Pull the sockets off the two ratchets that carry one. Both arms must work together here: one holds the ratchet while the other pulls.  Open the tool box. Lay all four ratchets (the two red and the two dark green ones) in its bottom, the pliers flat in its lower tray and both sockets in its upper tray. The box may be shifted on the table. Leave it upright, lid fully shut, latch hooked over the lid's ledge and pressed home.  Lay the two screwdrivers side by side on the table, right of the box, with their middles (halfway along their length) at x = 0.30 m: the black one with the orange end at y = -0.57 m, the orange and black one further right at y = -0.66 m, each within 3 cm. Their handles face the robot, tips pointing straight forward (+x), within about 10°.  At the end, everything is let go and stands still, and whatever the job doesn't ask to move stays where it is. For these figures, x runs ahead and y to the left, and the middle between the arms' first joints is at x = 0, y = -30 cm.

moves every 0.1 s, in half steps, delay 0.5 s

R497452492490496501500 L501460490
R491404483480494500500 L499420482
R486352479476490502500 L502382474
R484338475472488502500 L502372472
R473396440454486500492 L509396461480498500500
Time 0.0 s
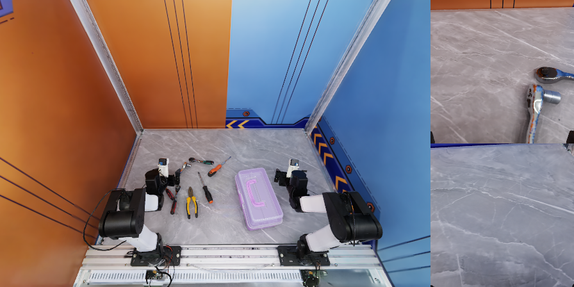C549 R599705376515544589599497485094 L445703378515537592599498485094

R461450409440486501492 L516420447460496501500
R446482377436486501483 L524436432444492503491
R433482360442484501487 L531446416433490505491
R430476350446488502479 L528458404425486506489
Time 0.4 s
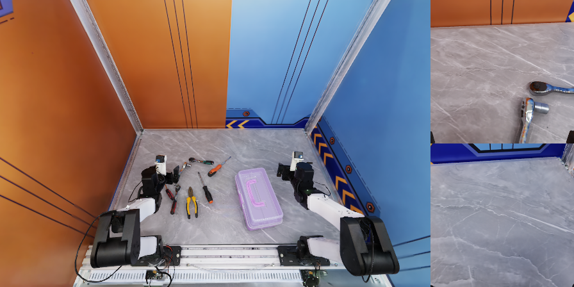C549 R598685376512544589599497488094 L445688375515532594599499485094

R438470347450494502486 L522464395421482506494
R444468347452498500479 L517464393421480508491
R452468348452500498486 L513464391421480510494
R462468354454502496482 L509466390423480512492
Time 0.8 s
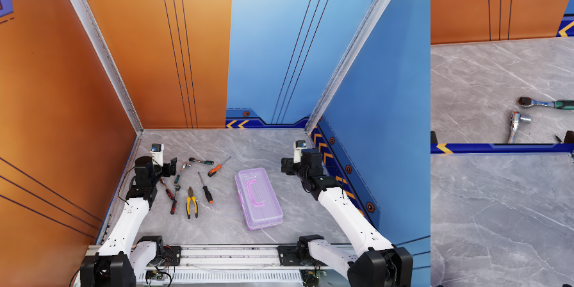C549 R590671366505562579600496497078 L448666370513539591599499486088

R469468363458506497488 L507464390427480512495
R483478388462510495488 L500476400437482511495
R495484407468512493493 L493484409447484512500
R515490443481516492500 L484502426461486511500
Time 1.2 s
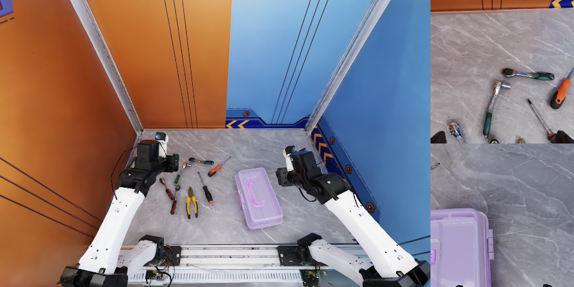C549 R574664346494578563599498511051 L456652359510564576599497489075

R523494468489514493500 L484508447473490508500
R525494486496512494500 L483514463481492507500
R521492494498510496500 L488508477490496505500
R516490497500506496500 L491502485494496504500
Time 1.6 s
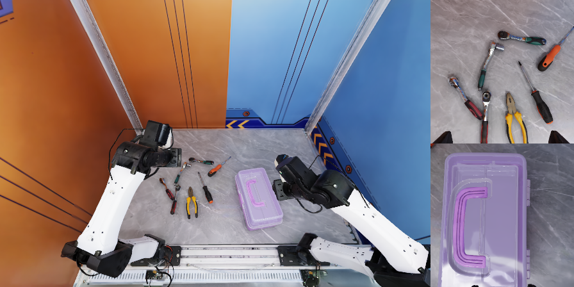C549 R563659327490588547598502519032 L461641349505583556600497495068

R514488497502506496500 L493500489496498504500
R512488497502504496500 L493500491496498504500
R512488499502504496500 L495500492
R512488499502504496500 L495500492
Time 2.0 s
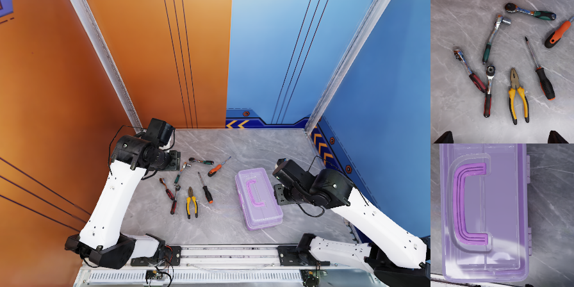C549 R564659322493591541599501515030 L460642343501589546600499499067

R512488499502504496500 L495500492
R512488499502504498500 L495500492
R512488499502504498500 L495500492
R512488499502504498500 L495500492
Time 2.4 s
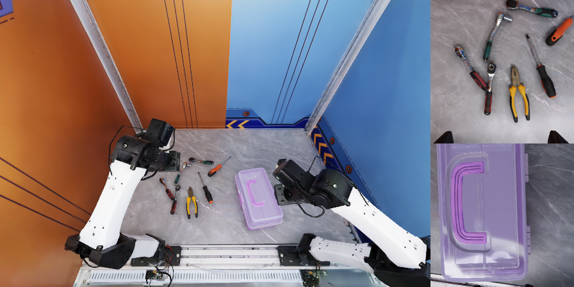C549 R564659321494591540599501514030 L460642342501589545600500500067

R512488499 L495500492
R512488497 L496498494
R510488499 L496498496
R510490499
R510490499
R510492499
R510492499
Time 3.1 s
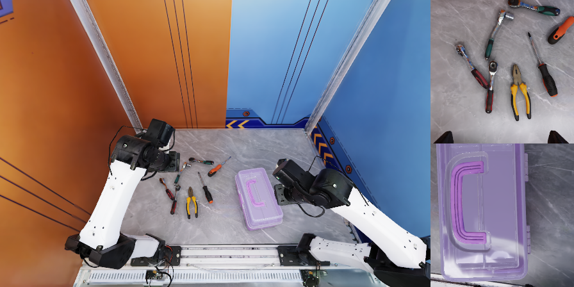C549 R564659321494591540599501514030 L459642342500590544600500500067

R510492499
R510492499
R510492499
R508492499
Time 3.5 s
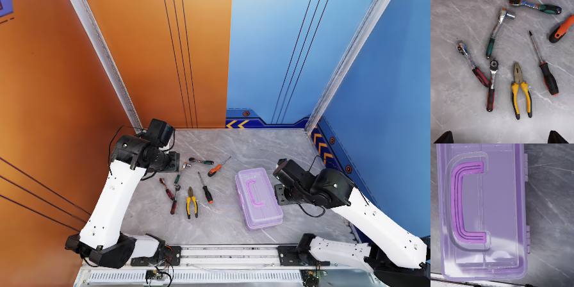C549 R564659321494591540599501514030 L459642341499590544600501500067

R506494500
R504496500
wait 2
R470522518505500506511
R441546537507498513511
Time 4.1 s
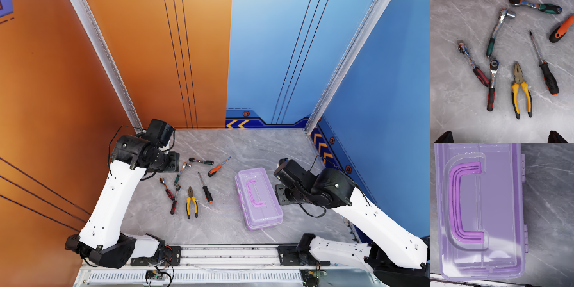C549 R565658321495591541599500513030 L459642341499590544600501500067

R413570553511498519517
R397580562512496523512
R384578567514494527517
R378572570516494531512
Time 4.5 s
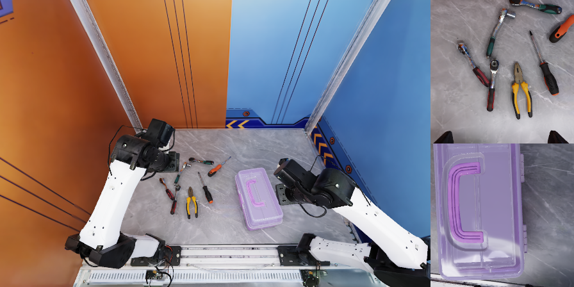C549 R565658321495591541599500513032 L459642341499590544600501500067

R393566560514494529511
R410564547512494527506
R438560527508496521500
R457558517507496517500
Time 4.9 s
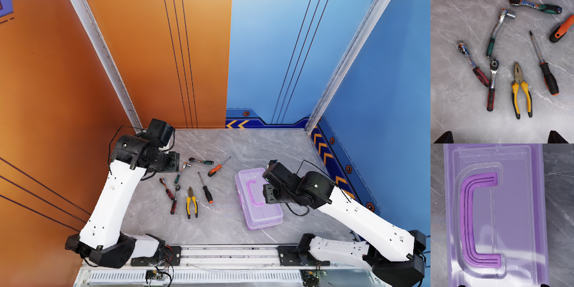C549 R558667326492590543599503513051 L459642341499590544600501500067

R469548508503496512500
R476540504503496510500
R478530502501496508500
R482528501499496508500
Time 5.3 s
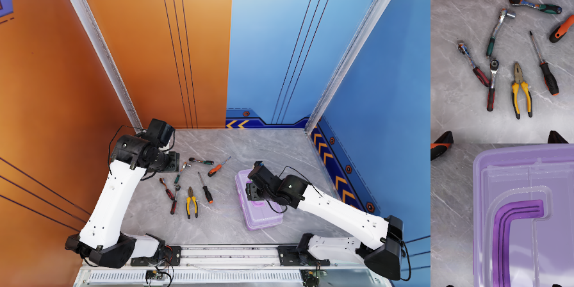C549 R545680336483586548598511515067 L459642341499590544600501500067

R484526499500496506500
R486528497
R488528495
R488528495
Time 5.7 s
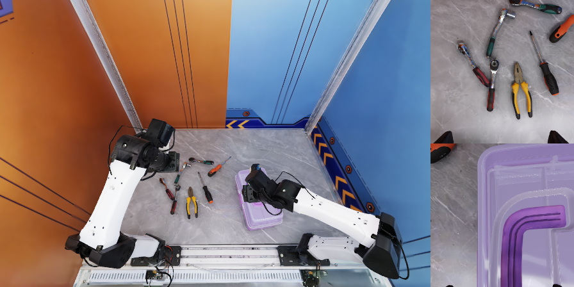C549 R542686337480584550598514515067 L459642341499590544600501500067

R490528495
R491526493
R491524493496496502495
R491520493496498502495
